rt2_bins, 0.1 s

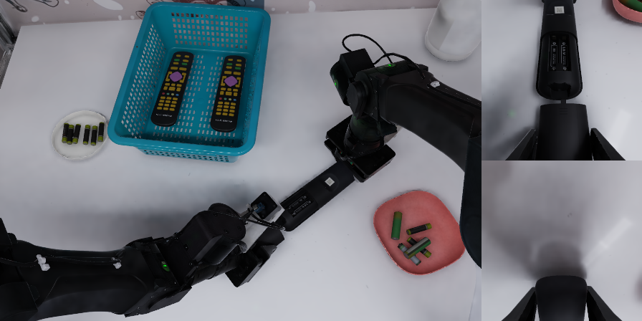R 374 -184 25, 2 0 -100, -78 -62 -2, 47. L 235 -17 22, 46 -57 -68, -78 -63 1, 50. Camera 10 -15 724, 47 4 -88, 3 -100 -3

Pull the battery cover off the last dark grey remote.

0 128 128 128 128 128 127 252 128 128 128 128 128 128 232
